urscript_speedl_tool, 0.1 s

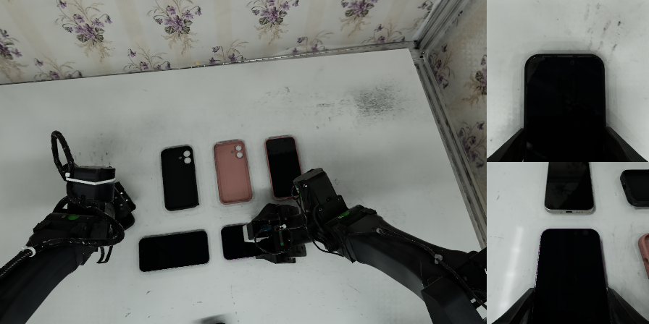R 31 746 122, -74 67 -7, -13 -4 99, 71. L -309 745 194, -27 87 41, 81 -2 59, 75. Camera 761, 0 93 37, 100 0 0

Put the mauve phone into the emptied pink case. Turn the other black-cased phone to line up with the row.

speedl(in_tool([0.088, -0.003, -0.081, 0.02, -0.06, 0.04]), a=5) # right
rq_move(103) # right
speedl(in_tool([0.061, -0.001, -0.105, 0.00, 0.00, 0.00]), a=5) # left
rq_move(103) # left
